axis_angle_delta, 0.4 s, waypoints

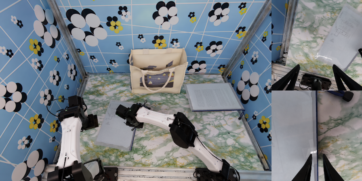R 289 109 20, 28 -6 -96, -21 -98 0, 26. L 214 368 153, 24 7 -97, 28 -96 1, 83. Camera -120 77 893, 61 4 -79, 1 -100 -4

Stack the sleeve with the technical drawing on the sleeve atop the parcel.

right position: -0.5 0.2 -1.1; rotation: 0.10 0.92 0.39 3.1; gripper: 0.7
left position: 0.0 0.1 0.0; rotation: 0.42 -0.66 0.63 0.2; gripper: 8.3
